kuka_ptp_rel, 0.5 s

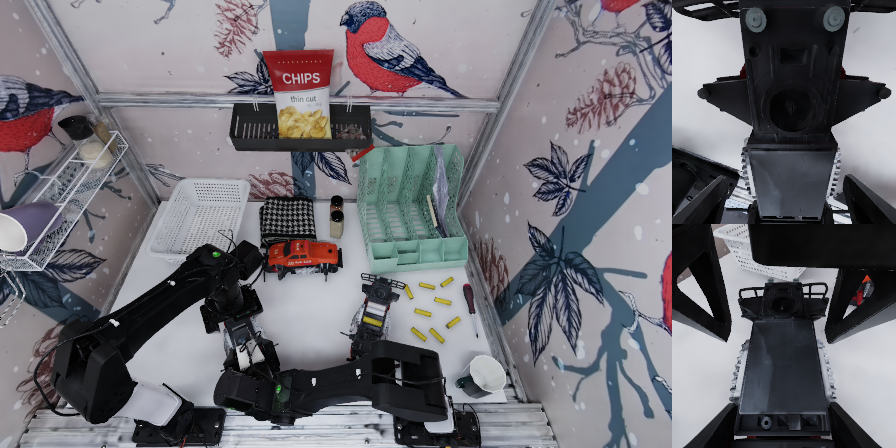R joints 87 112 68 0 50 38, 149 156 109, 77 44 -47, 48 -88 -4, 62. L joints -29 86 70 -78 -1 -57, 205 190 131, -5 5 -100, 47 -88 -7, 80. Camera -117 -41 903, 64 -2 -77, 1 -100 3

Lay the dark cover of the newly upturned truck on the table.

R: PTP_REL {A1 -0.03, A2 -0.06, A3 -0.29, A4 0.52, A5 0.17, A6 -0.34}
R: GRIP(20.6)
L: PTP_REL {A1 0.07, A2 -0.05, A3 -1.40, A4 1.41, A5 0.03, A6 -0.10}
L: GRIP(79.0)
